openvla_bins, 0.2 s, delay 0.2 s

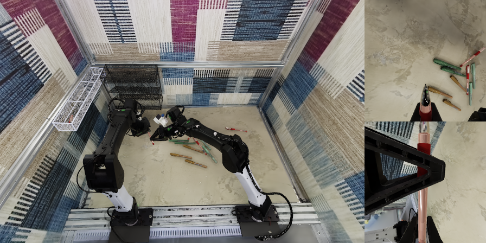R -159 93 832, -89 42 20, 33 28 90, 11. L -193 52 861, 30 31 90, 84 -53 -10, 9. Camera 888, -1 -63 -78

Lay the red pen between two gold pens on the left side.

151 121 139 113 149 130 116 120 131 133 127 125 145 0
